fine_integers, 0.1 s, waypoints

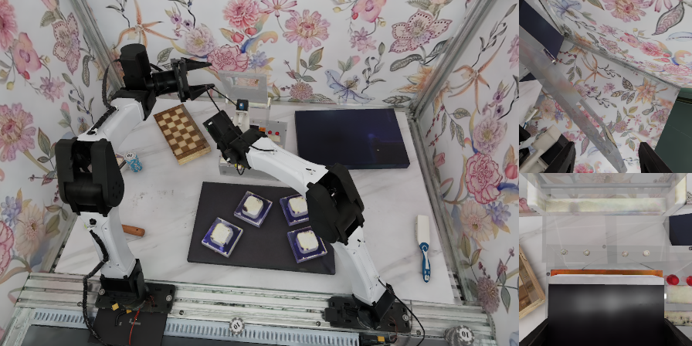R 446 60 154, 79 -2 -61, -5 -100 -2, 87. L 514 155 318, 40 -91 -7, 40 11 91, 54. Camera -149 -29 865, 55 4 -83, 7 -100 1
44593,5963,15423,28200,-804,13816,8692,51423,15511,31801,14979,6660,-9,5439

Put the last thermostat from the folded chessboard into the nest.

44669,5977,15426,28244,-906,13762,7034,51416,15508,31802,14999,6676,163,5410
